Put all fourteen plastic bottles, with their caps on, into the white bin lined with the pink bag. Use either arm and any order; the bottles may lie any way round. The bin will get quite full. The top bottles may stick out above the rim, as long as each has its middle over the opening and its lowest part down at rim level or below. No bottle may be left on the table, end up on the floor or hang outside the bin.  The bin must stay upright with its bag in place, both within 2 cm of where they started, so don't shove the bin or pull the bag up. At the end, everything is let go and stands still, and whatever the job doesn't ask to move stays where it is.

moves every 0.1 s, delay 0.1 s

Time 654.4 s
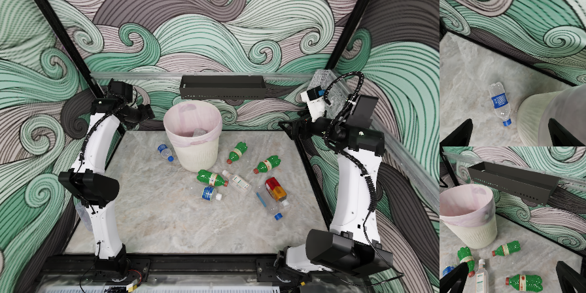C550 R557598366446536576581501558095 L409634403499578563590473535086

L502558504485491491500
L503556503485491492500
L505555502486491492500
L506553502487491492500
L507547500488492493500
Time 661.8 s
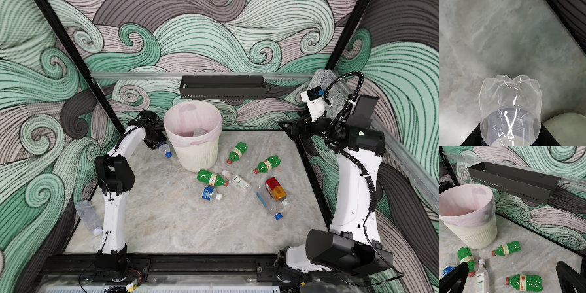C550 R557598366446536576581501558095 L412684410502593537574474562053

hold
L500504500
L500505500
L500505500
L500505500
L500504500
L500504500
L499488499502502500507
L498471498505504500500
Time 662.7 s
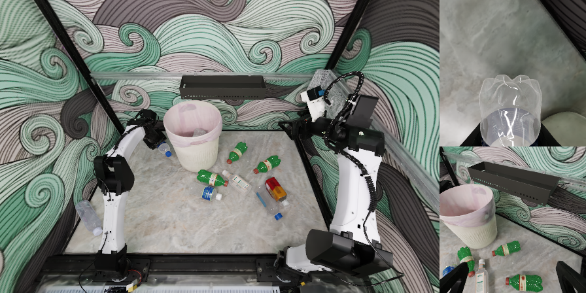C550 R557598366446536576581501558095 L412683410502593538574474562053

L498449495509506500500
L499428494513508500500
L499416493516509500500
L501416491516511499500
L502424487515511499500
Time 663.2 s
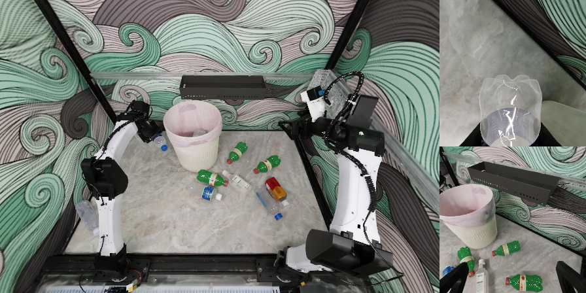C550 R557598366446536576581501558095 L411658408503585552578465552053

L504430485513512499500
L505431484514512499500
L506430483515512500500
L509424482518512500500
L511419482520513500500
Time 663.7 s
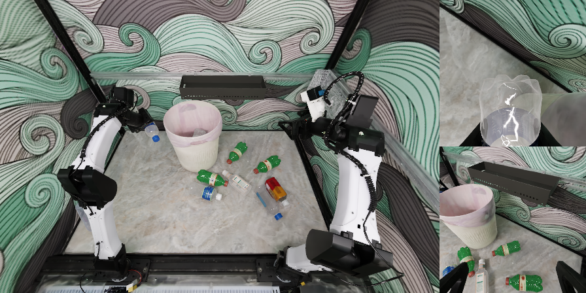C550 R557598366446536576581501558095 L411633402508575566582458538053

L516421483521513499500
L521425486521513499500
L529433490520512499500
L536436495521512499500
L545443500521513499500
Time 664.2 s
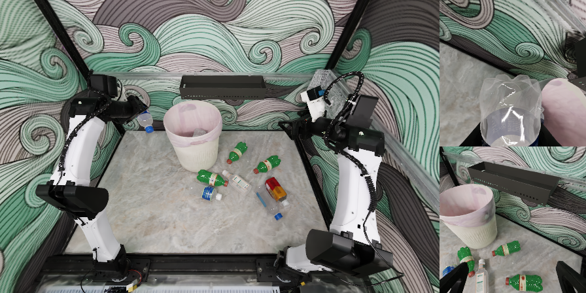C550 R557598366446536576581501558095 L416610396515560578585452521053

L548446502521513499500
L547452506521512499500
L546456509520511500500
L546466512518510501500
L546474516517510502500
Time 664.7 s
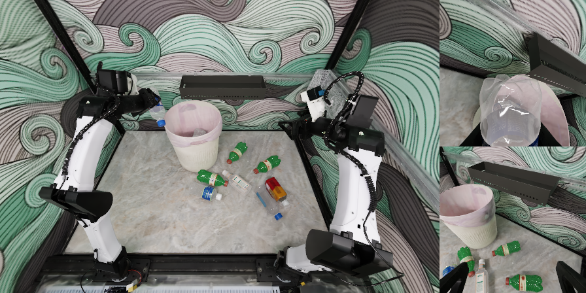C550 R557598366446536576581501558095 L434599396527548584586449501053

L544490522514510504500
L542505526510509506500
L532510525507507505500
L530517523505508507500
L529518519505509508500
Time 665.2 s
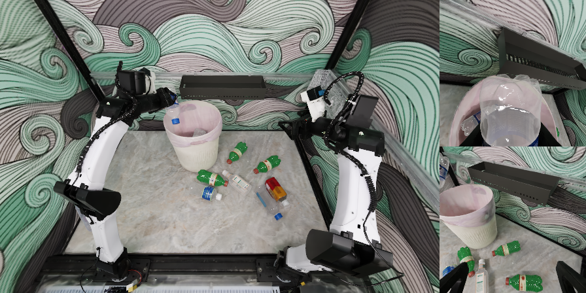C550 R557598366446536576581501558095 L448602400534545583588454489053

L531518518505510509500
L534526517503511510500
L534534517501511511500
L533537516501512511500
L525525513502509509500
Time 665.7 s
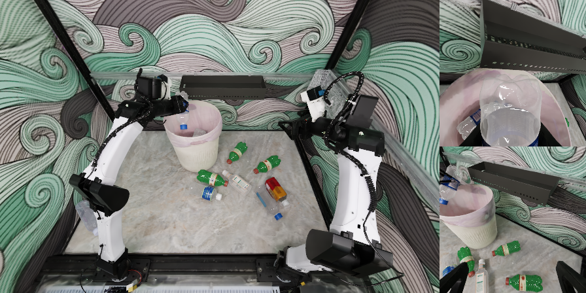C550 R557598366446536576581501558095 L458613403537550578591464480053

L524527511502510509500
L526532510501510510500
L530540510499512511500
L526537510499510509500
L526542510498510510500
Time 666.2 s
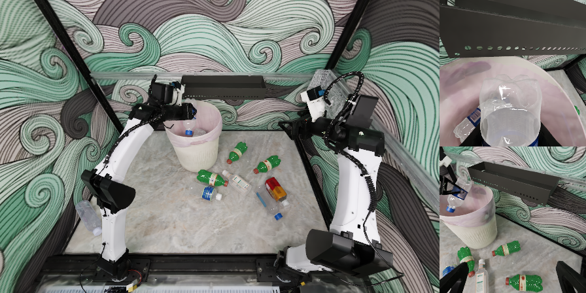C550 R557598366446536576581501558095 L466623403539556573592473471053

L524540507499511510500
L526541505498511510500
L528547504497512511500
L529553504496512512500
L525549504497511511514
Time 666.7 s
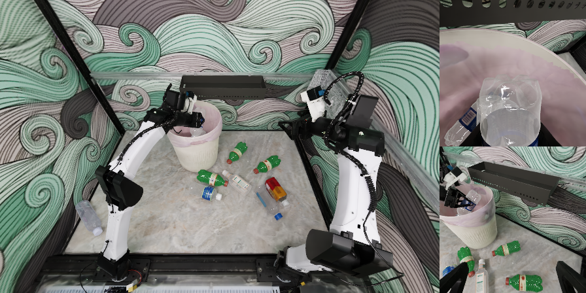C550 R557598366446536576581501558095 L473636404540564566591482462053

L521539503498510509500
L514520504501507506509
L508510504502505503500
L503495503504505501500
L499483502505506499500
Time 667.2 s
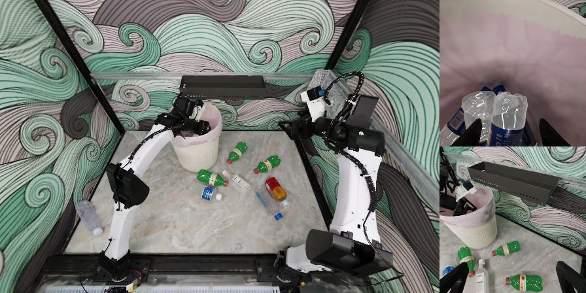C550 R557598366446536576581501558095 L477644403540568562589488456066

L492464499509508498500
L487445495512510496500
L482432491515512496500
L482426487516513495500
L490434480515515497500
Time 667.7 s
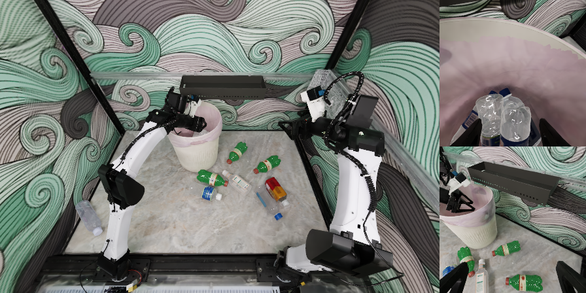C550 R557598366446536576581501558095 L470630403544561566586491450066

L498446474512516499500
L504467479508514500500
L505483487504510500500
L506494493502508500500
L507498496501506500500
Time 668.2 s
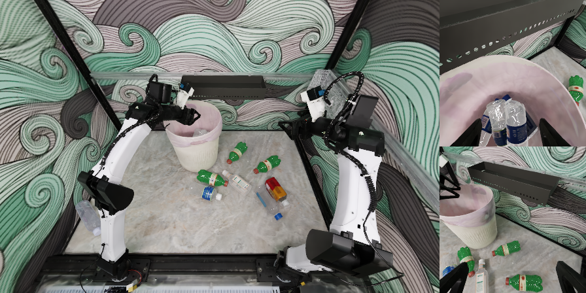C550 R557598366446536576581501558095 L468618397551554567581496441066

L507496497501505499500
L506496498502505499500
L505495499502504499500
L504495500502503499500
L503495501
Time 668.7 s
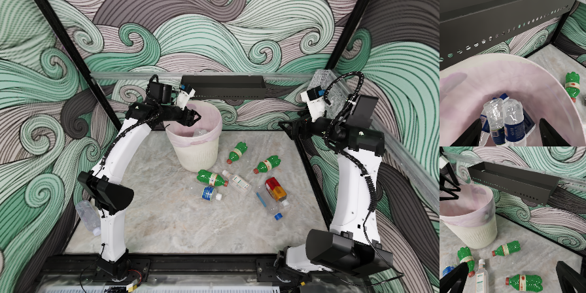C550 R557598366446536576581501558095 L469618396554554564578496438066

L502497501
L501500502
L500503502
L500503502
L500503502
L500503502
L500503502
L500503502
L500503502
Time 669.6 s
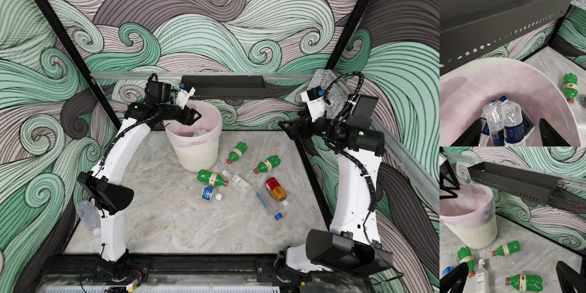C550 R557598366446536576581501558095 L470616396555553565578497437066

L500503502
L500504501
L500504501
L500504501
L500504501
L500504501
L500503501
L505496490501501500500
L510488480504503501500
L514481468506505501500
L518461457512506501500
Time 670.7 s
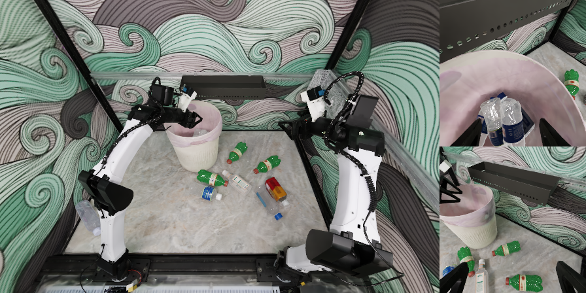C550 R557598366446536576581501558095 L472623394554558561577495436066

L514449460515506499500
L512451460515506500500
L512463462513506502500
L513478460510506505500
L516486456508508508500
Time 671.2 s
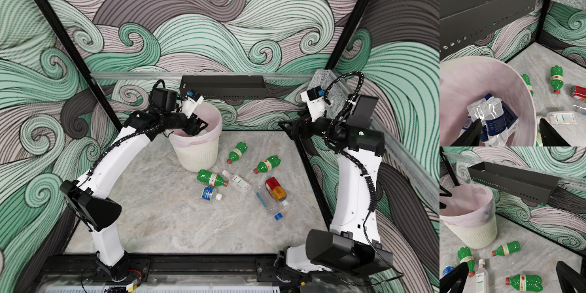C550 R557598366446536576581501558095 L480615379559553561570504428066

L515486454507509509500
L510484458507508508500
L506491459505508510500
L503500460503509512500
L502512462500510515500
